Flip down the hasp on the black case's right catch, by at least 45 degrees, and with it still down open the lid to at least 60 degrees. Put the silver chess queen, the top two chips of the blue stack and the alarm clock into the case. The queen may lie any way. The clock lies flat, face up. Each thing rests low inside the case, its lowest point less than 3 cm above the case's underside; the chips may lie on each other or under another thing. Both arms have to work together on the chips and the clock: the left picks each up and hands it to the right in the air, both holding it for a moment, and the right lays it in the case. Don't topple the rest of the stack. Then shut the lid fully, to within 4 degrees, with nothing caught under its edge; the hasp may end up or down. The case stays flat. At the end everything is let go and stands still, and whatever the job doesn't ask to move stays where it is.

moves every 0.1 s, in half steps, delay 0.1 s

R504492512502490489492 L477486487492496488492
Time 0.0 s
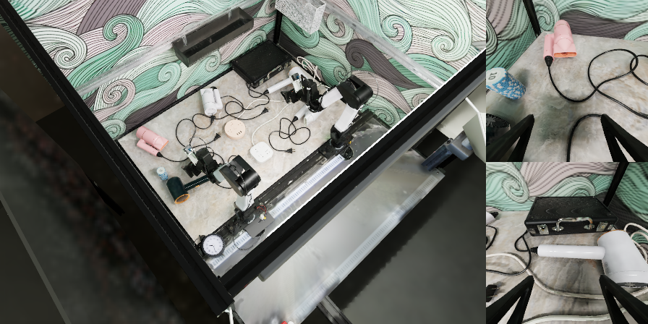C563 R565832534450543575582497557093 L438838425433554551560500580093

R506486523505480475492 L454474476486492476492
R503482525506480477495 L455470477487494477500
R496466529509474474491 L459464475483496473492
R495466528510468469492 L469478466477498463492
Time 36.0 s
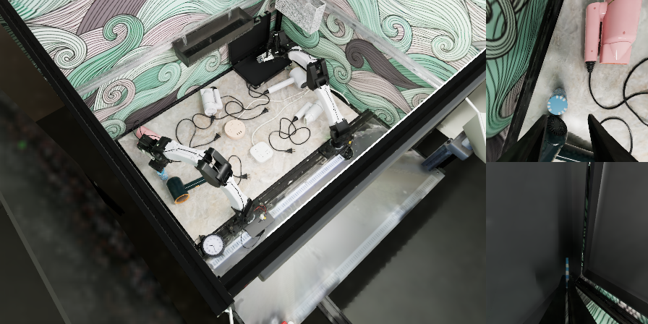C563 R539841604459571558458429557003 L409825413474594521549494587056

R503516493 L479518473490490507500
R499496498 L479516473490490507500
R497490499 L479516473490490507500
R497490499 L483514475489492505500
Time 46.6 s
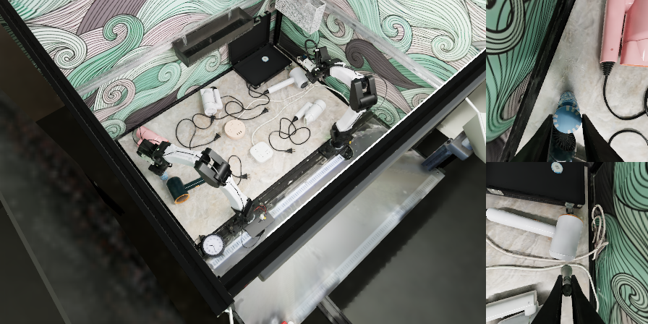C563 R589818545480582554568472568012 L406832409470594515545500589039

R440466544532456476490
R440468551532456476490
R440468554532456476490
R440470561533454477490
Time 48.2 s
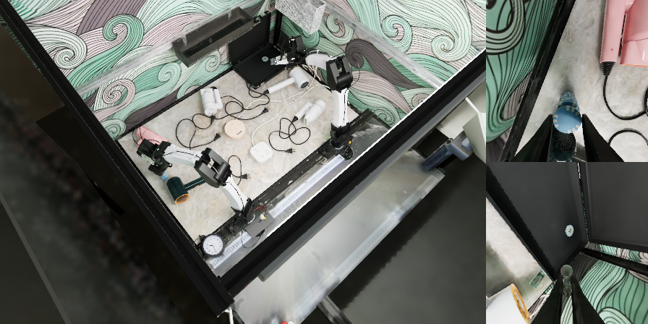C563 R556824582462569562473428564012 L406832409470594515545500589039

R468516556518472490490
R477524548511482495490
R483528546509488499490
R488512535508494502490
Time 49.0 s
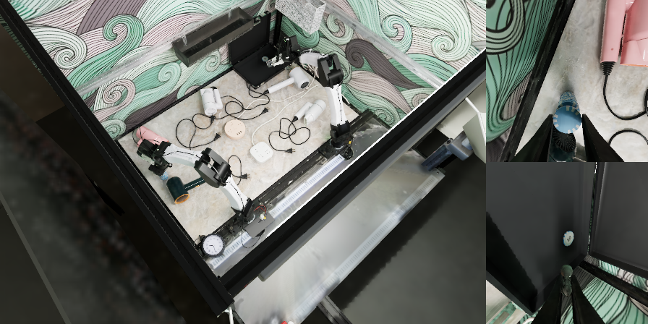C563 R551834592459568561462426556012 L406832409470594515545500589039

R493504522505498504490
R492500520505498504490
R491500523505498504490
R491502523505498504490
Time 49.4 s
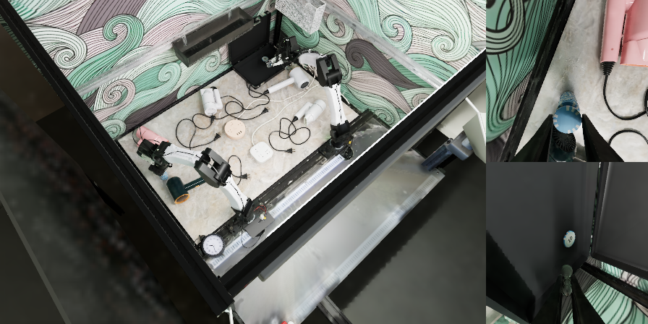C563 R551837594459568561462426556012 L406832409470594515545500589039

R493502522505498504490
R493502522
R493496522503498505490
R494492519503498505490
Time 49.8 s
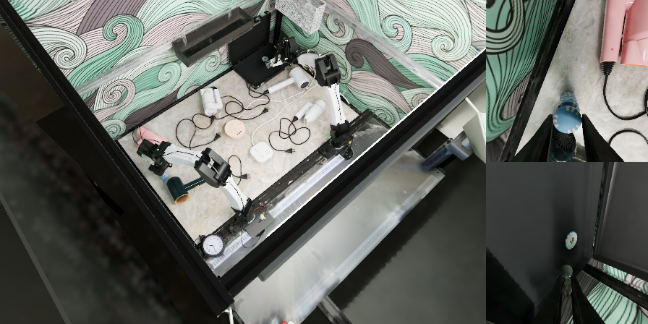C563 R551839596459568561462426556012 L406832409470594515545500589039

R496488515503498505490
R495488511
R495490511
R494490509
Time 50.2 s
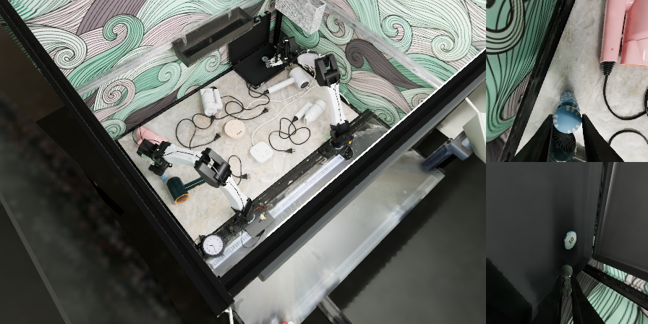C563 R551839597458567561462426556012 L406832409470594515545500589039

R496492508
R498496504
hold
hold
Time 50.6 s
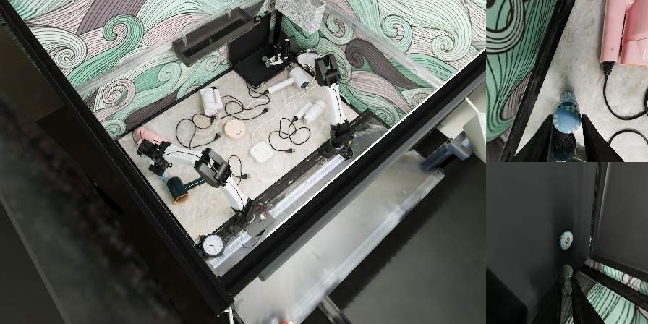C563 R550838597457566561463425555012 L406832409470594515545500589039

hold
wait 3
R501498502502500499520 L508472509500510500500
R501498502500500500520 L519446516500520500500
R500498500500500500517 L525428522501528502500
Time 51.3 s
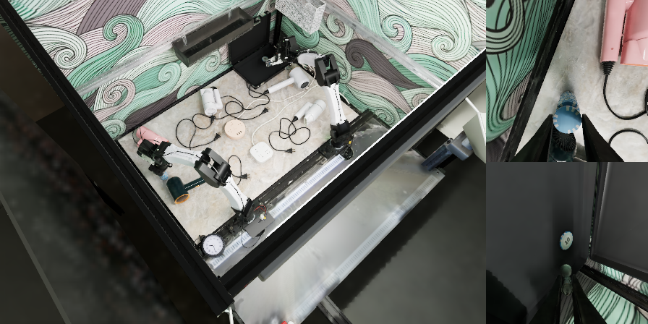C563 R550838598457566562463425554030 L407832409472595515546500589039

L539424536505534504500
L558434552505540504500
L566454557506540501500
L574472561504540499500
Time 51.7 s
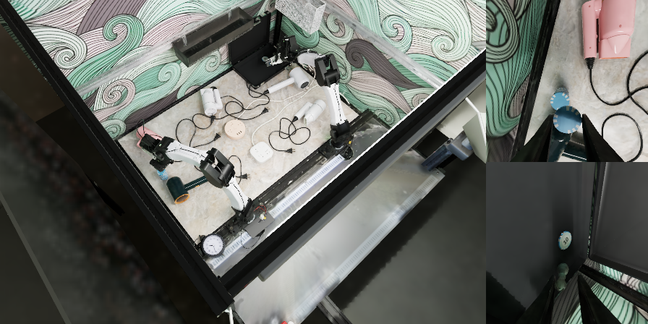C563 R550837598457565562463424554031 L412822415472593521560500580039

L579486555503540498500
L576490550503538498500
R507506493 L575484555504540499500
R513510486 L574480558507540500500
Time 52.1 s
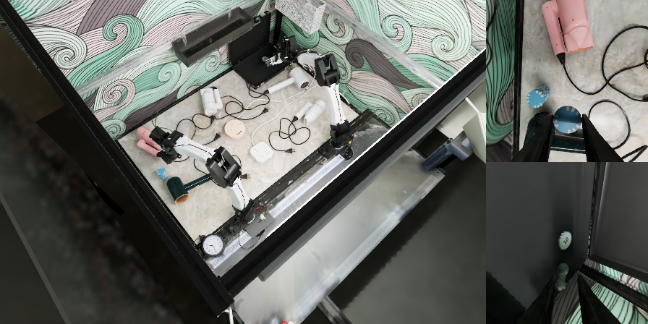C563 R550837598457565562463424554031 L423821422477593527573498568039

R515512483 L572482555507538500500
R519504478 L575482555507540500500
R517482479 L576482557507540500500
R515462483507500503500 L572482555507538500500
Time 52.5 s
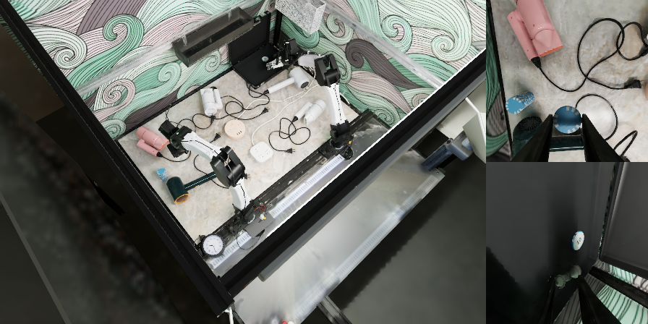C563 R553845594458569559462428558031 L433819431482593533584497554039

R511418485509500503500 L571482553507538500500
R513386484509500503500 L570484552507536500500
R515366483509500503500 L571484551507536500500
R515390483507500503500 L556486539504528499500
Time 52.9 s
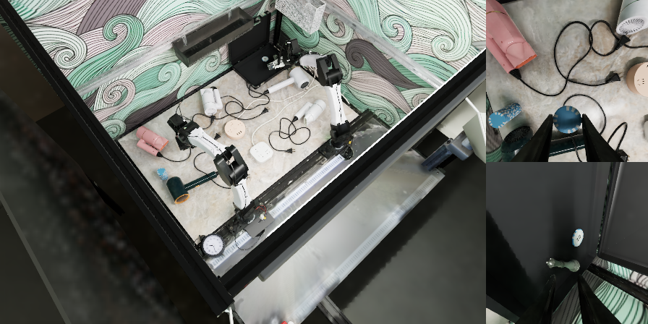C563 R554836593458567561462426556031 L443818439488592538592496538039

R512406468505494504500 L560484541506530501500
R506422452502488503500 L563482546507534500500
R504428442501484504500 L568480550507536500500
R495430426503476508507 L576478557509540499500
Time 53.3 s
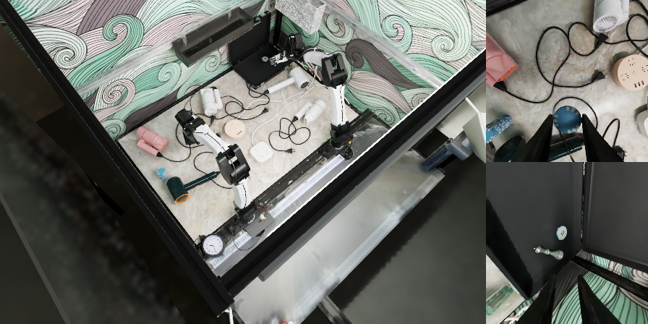C563 R555825589454565561462424553031 L452817445494591541597496524039

R484436414505470511507 L577474559510540500500
R480446412506468513500 L571474558510538500500
R473446412510464515505 L571474561510538500500
R470442411514462517505 L572478562507540500500
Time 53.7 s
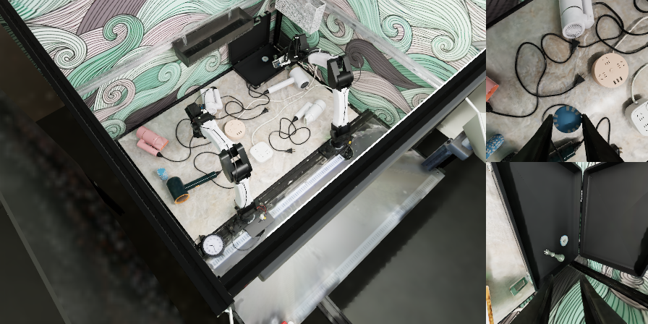C563 R555821578444563554459423548040 L463815453501590544600496506039

R473442414514464517500 L568484560506538498500
R468436411515462519505 L572492559503540498500
R461434405515460519500 L576496557502540496500
R463440407514460517500 L573496554502538496500
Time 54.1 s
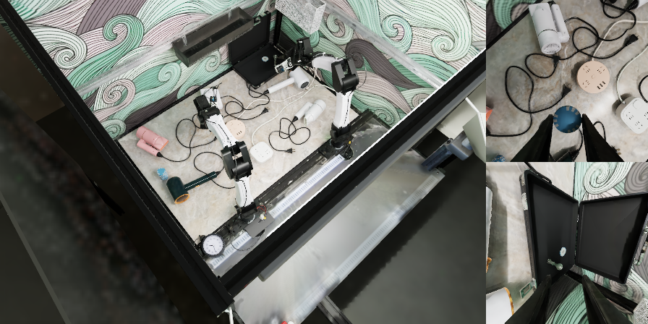C563 R552816566432557546458418539046 L473812462508588547599498488039

R460446404514460517500 L577494556505540497500
R461450401512458518500 L577494556505540497500
R466456405511462516500 L573494554502538496500
R464456401511460516507 L576494554502540496500
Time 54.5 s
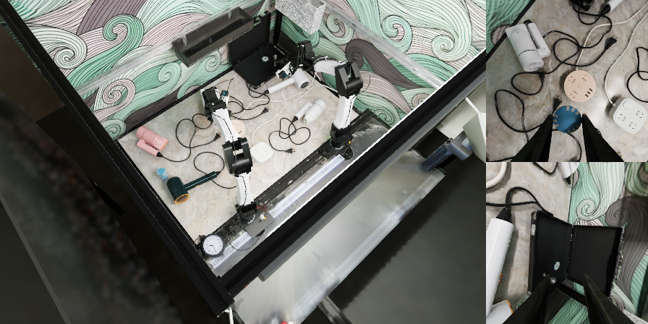C563 R547812554421551535457414528046 L483810471516587547596499470039

R462456400512460518507 L579496555502542496500
R465460403512462518500 L577498549502540496500
R462464400512462518500 L580500549502540496500
R461466401512460518500 L582500548501542497500
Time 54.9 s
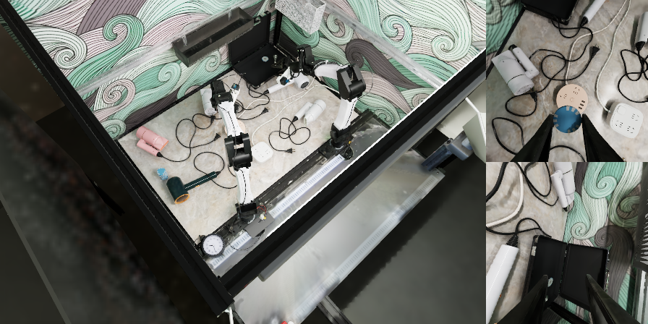C563 R542809542413544522460410518053 L493809479523586546589500454039

R463468404511462516500 L578498546501540497500
R460468404510462518500 L558504528499528496500
R461470401510462518500 L538510506495518493500
R462474402510464518500 L520512494494510495500
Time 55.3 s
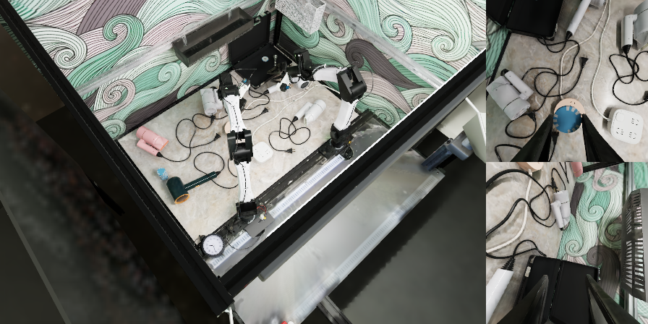C563 R535808529407537507463407509053 L501807485529585544581502442039

R462476402511464519500 L515510497494508495500
R462476402511462519500 L513508501497506495500
R464476406512464518500 L512508504497506495500
R463478404512464518500 L509508503498504497500
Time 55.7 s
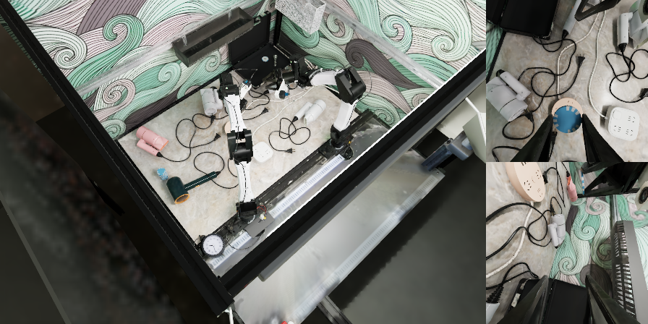C563 R528807516405530491470405499053 L502808485531585542580501440039

R463484404510464518500 L507506503
R465490407509464516500 L506502501
R465494415507468514500 L504498499
R468504422505472511500 L503498501
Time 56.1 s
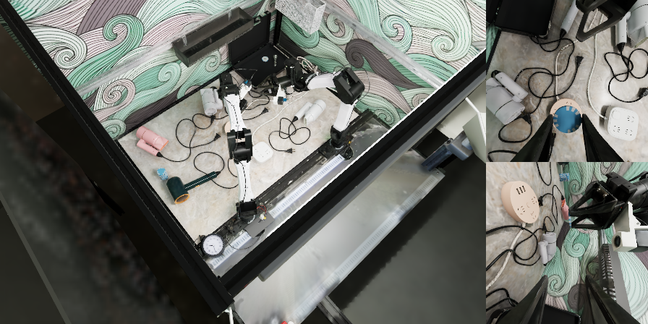C563 R521804504406523476479403489053 L502809485532585541580499440039

R472508432503476508500
R479508442502478506500
R489506459501486504500
R488506469499490503500
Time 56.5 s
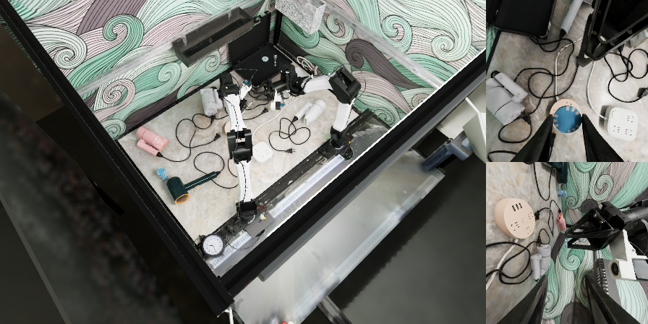C563 R517805496408520467484402486053 L503809485532585541580499439039

R485504474499494503500
R483506475
R482506478
R483502483500498500500
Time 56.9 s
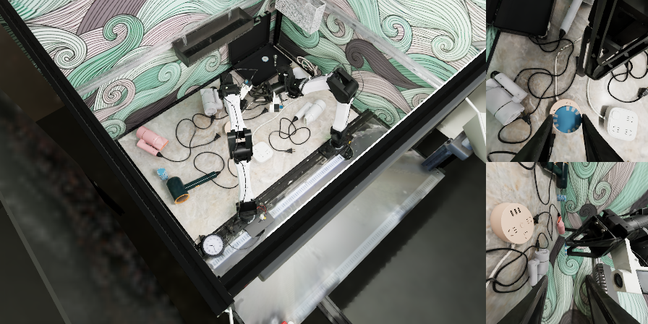C563 R514806493409519464485402485053 L503809485532585541579499439039

R483500485
R479500488
R483496492
R487496495
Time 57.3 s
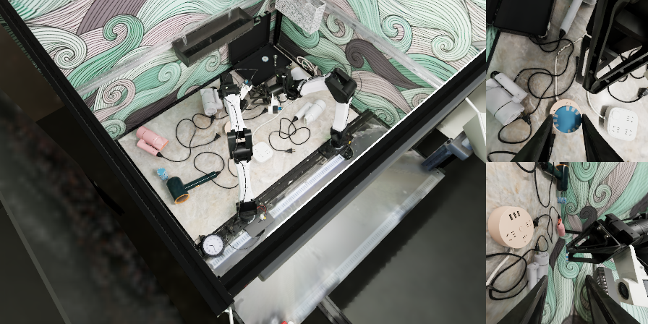C563 R512807491409520463485402484053 L503809485532585541579499439039

R493494497
R493494497
R495494496
R495494496
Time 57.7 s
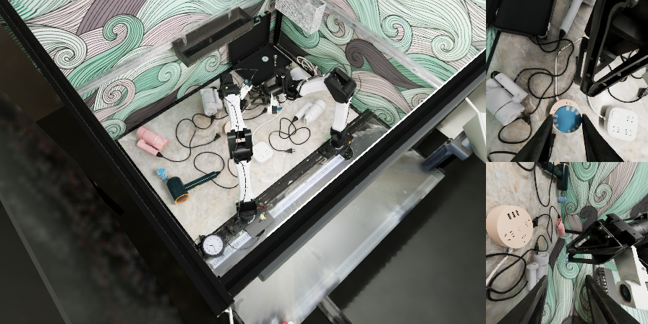C563 R512807491409520463485402484053 L503809485532585541579499439039

R495494496
R496494498
R499494498
R500496500
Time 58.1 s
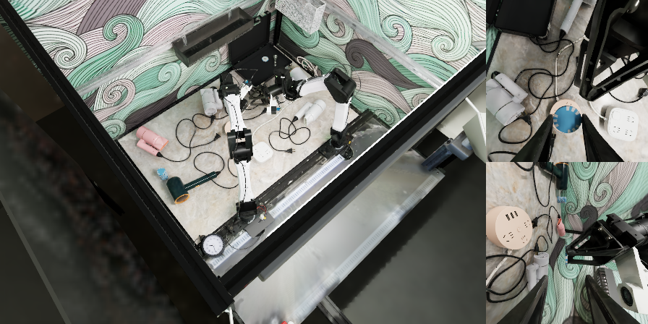C563 R511806491409520464485402485053 L503809485532585541579499439039

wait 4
R492500496
R483500492
R476502490
R472508490
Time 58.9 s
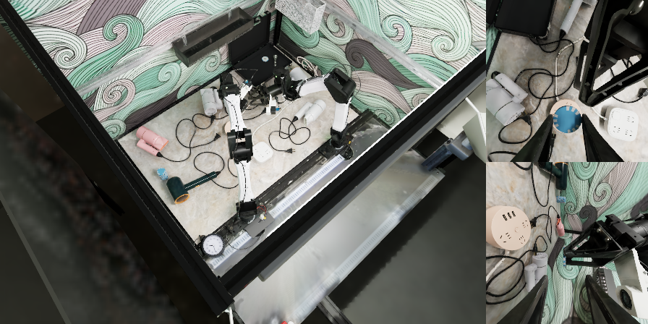C563 R509805489409519463486402484053 L503809485532585541579499439039

R472516495
R474520498
R477518499
R480516499
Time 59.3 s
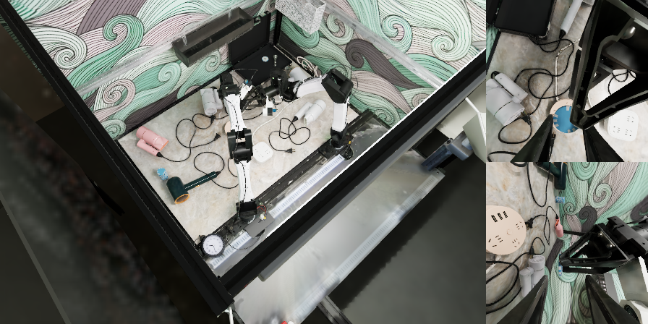C563 R506806488409519463486402484053 L503809485532585541579499439039

R482516498
R481516496
R484516499
R488514501
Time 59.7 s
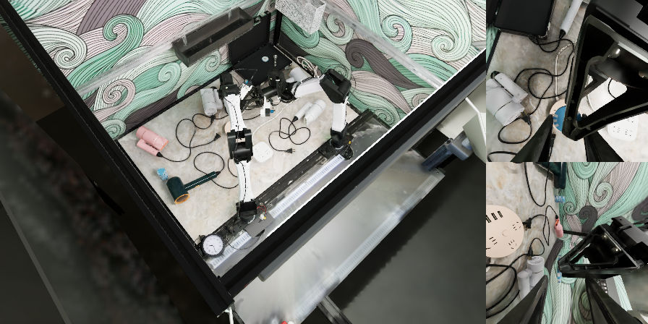C563 R503806487409519463486402484053 L503809485532585541579499439039

R493514505
R496514505
R496514505
R497516502498500497460
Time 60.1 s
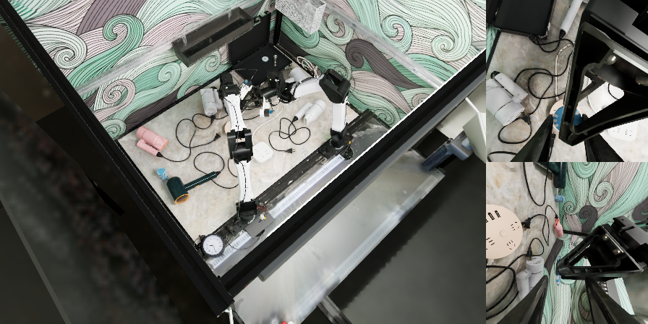C563 R503806487409519464486402484053 L503809485532585541579499439039

R497514502498500497460
R499506503499500498465
R500500500500500500486
R500492500
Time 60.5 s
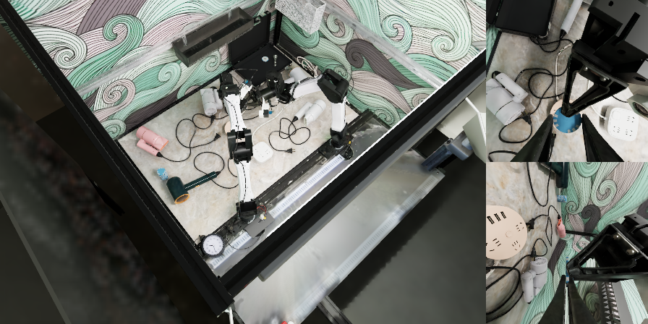C563 R502809487409520464484402485003 L503809485532585541580499440039

R500492500
R500494500
R500494500
R500494500
R500494500
R500494500
R500494500
R500494500
R500494500
R500494500
R500494500
R500494500
R500494500
R500494500
R500494500
R502496499
R500496500 L503500501499502498518
R501496497 L503500501499502498518
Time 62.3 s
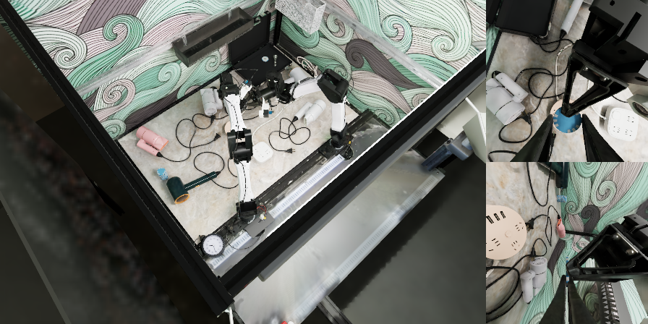C563 R502808487409520464485402485003 L503809485532585541580499440045

L500500500499500498510
R505510497
R506512498
R506512498
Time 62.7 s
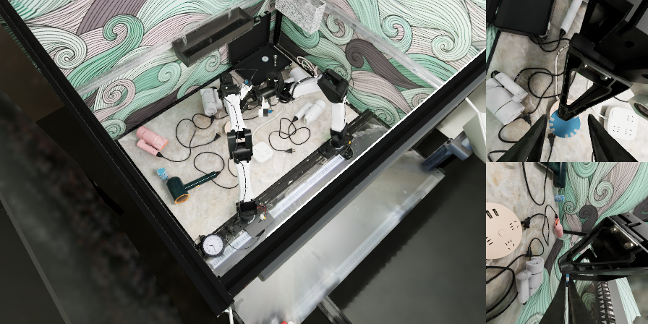C563 R502807487409518463487402484003 L503809485532585541580499439056

R531506513498502497498 L491482487500496500500
R557502526497504495498 L480468470500492500500
R574496534498504494498 L471454457499490498500
R569496557497514492498 L464458440500478500500
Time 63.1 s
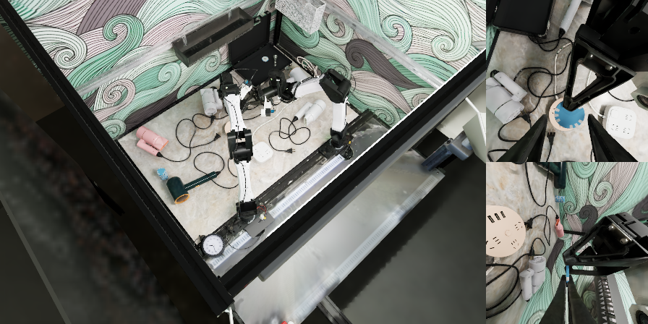C563 R508806490408519465486402486003 L502807483532586540580499440056

R556506564495520486498 L455470427500468500500
R541520557493522483498 L460488431497466499500
R539530563490526478498 L456492443501462502500
R537530572490532478498 L449498450502458503500
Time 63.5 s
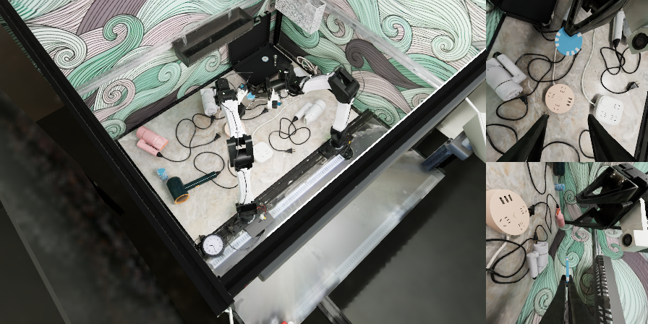C563 R515803500406521475481402489003 L498804471528586542587496450056

R535526573491532480498 L449504450501458504500
R536522577491534480498 L446498450502456506500
R537516582491536480498 L445494448503454508500
R532512578492534481498 L448498449502458506500
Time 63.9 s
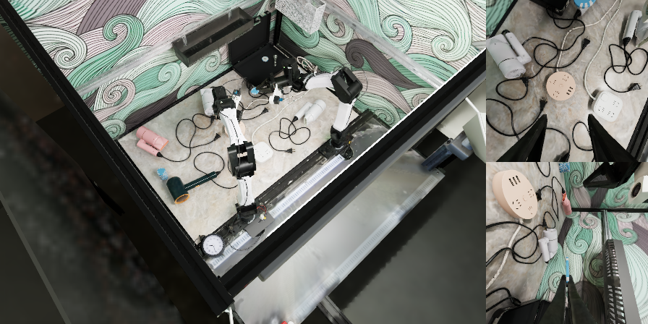C563 R521806511405529489471404497003 L492805462520587544594495467056

R532506585492534481498 L447498444502456506500
R533506587492536481498 L446502443502454506500
R531508581492534481498 L450504445499458506500
R532518585489536481498 L447502444499458506500
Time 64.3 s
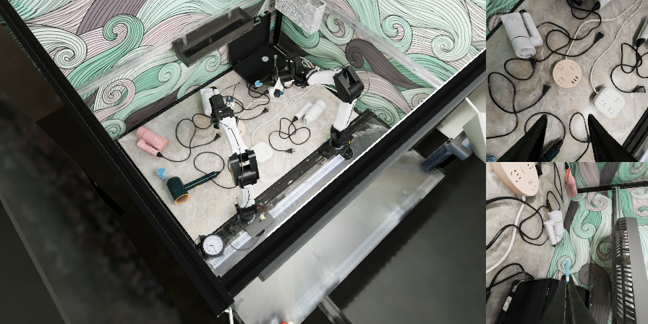C563 R526806524406535504465406504003 L487805452511588546599496485056

R531524588488536479498 L446502443499456506500
R530526586488534479498 L449508440499458506500
R529540592487536477498 L452508438499456506500
R527554593484536477498 L452506438499456506500
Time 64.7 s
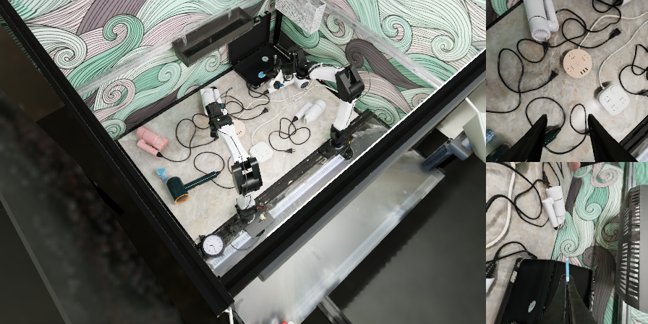C563 R530803536410540518461409511003 L481806443502589546600496503056

R526560591484536477498 L451506439499456506500
R527560593484536477498 L452508438499456506500
R527558596485536479498 L456510436497458507500
R526556598485536479498 L458510432496458505500
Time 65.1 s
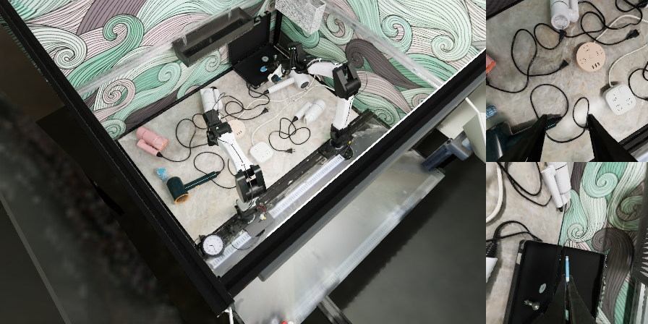C563 R533808550418548530457413522003 L476807434493589544598497521056

R526560598485536479498 L460510431496458505500
R525564597485536479498 L463512428495458503500
R527566596485536479498 L468516425494458502500
R523560569486528483498 L475514442494466502500
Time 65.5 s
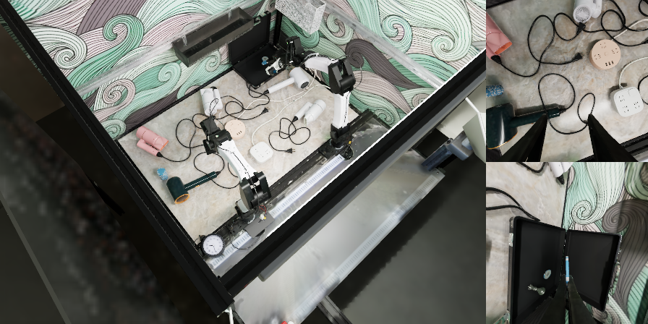C563 R536811564427555541455417532003 L471807425485589543592497538056

R524560571486528483498 L478516440494466502500
R524560573486530483498 L477518435494466502500
R524562591486532480498 L476520422494460502500
R523560569488526482498 L480514436494468502500
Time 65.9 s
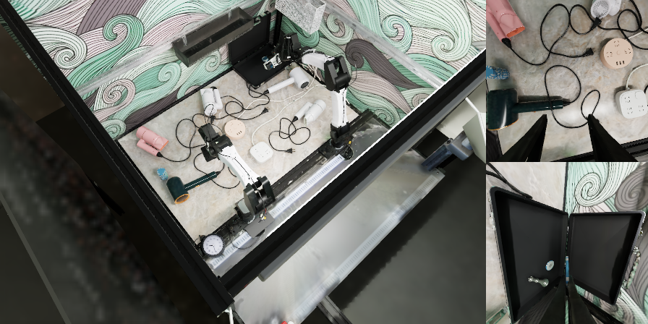C563 R537814576435559548456420540003 L469808417480590539586497551056

R527566567485528481498 L483514436494468502500
R530568569485530481498 L483518434493466500500
R527568586486534480498 L482522420493462500500
R527568564486528483498 L487518436493468500500
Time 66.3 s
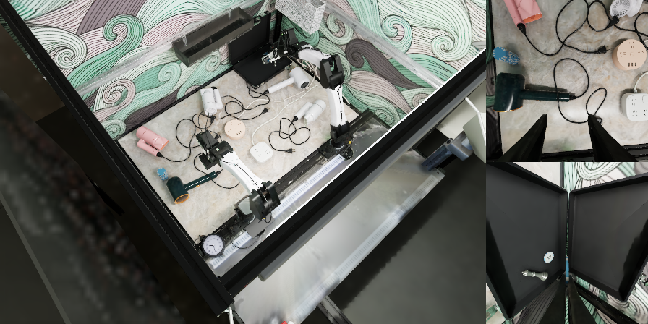C563 R539817587444563554457423547003 L467808408475590536578497562056

R530578557485526481498 L487518429493466500494
R527584554483524483498 L488522416492460498494
R521576551487520485498 L488524416492460498500
R516586537486516487498 L492522411492458498500
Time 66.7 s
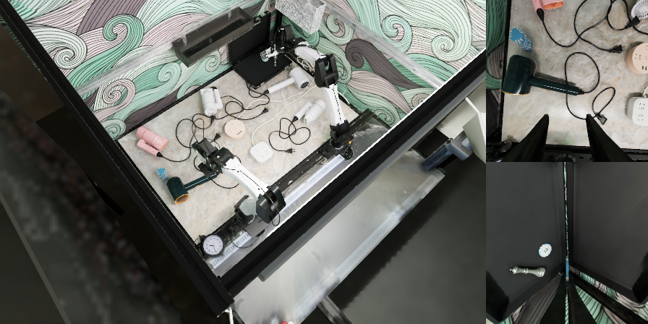C563 R540821597453566558459425553003 L465809398471591530567497575051

R515594521486510487498 L493524408492458498500
R509584516489508491498 L494524417491462497500
R504584517492506491498 L499524413491460497500
R500582522493504493498 L502526411492458496500
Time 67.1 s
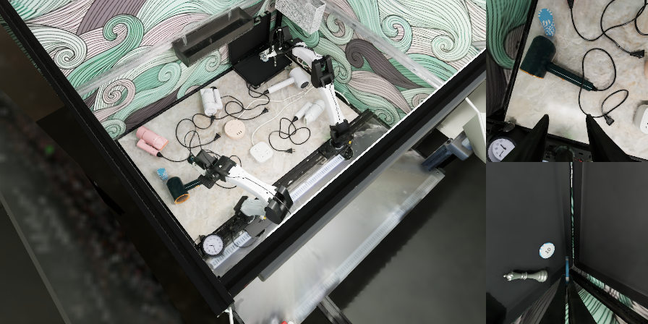C563 R540829599456570557459428556003 L464810387466591524552497585051

R501572519494504495498 L504526422492464496500
R499578520494504495498 L509526418492460496494
R499584520494504495498 L514526418491460494494
R501572519495504493498 L513524430492466496500
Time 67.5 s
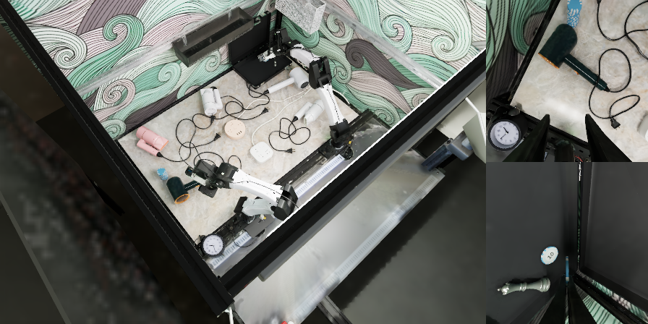C563 R539834602457570557459428557003 L464812375463592516534497594045

R505564511495504493498 L519524426493464493500
R506550505495504493498 L523526421493460493500
R506538505497502495498 L531530408494452492500
R506538505497502495498 L540532410494452492500
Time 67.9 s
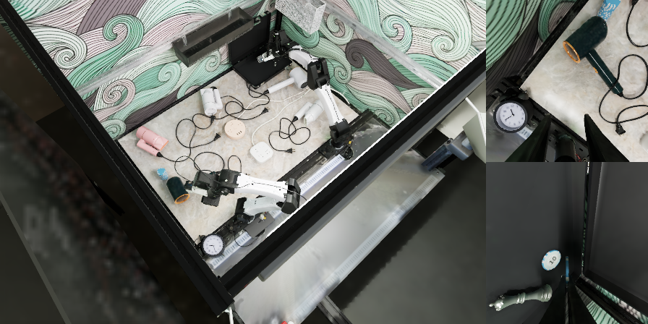C563 R538838603457570557459429557003 L466814363462592506510498599045

R505540504497502495498 L549530415496454491500
R507540503495502496498 L553530422498456489500
R507532500495502496498 L558532429498456489500
R506514501 L561534434499458488500
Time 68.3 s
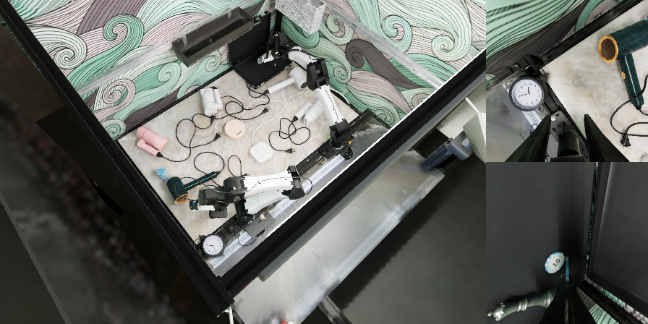C563 R539843603459572556458431559003 L473816349463593494480498598045

R504498502 L561532436499460488500
R502490503 L557528439500464490500
R501492502 L542524462502478492500
R502496499 L534526472502486492500
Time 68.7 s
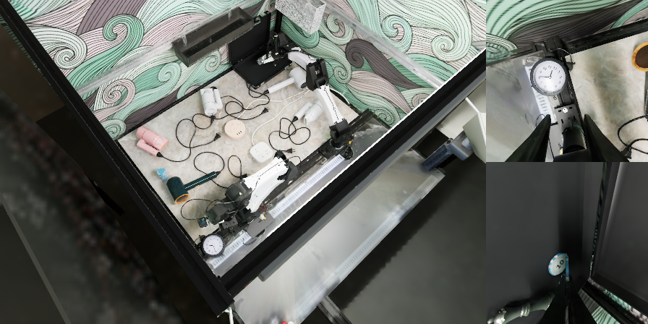C563 R539843604459572556458431559003 L482818337469594484454500589045

L529530478503490493500
L529532475503484493500
L521528478501488494500
L510528486
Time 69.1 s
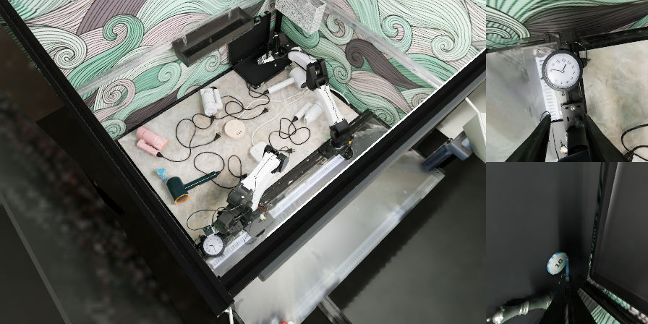C563 R539842604459572556458431559003 L486821334473595483446500584045

L506530491
L505532494501498497500
L503530493
L503530493
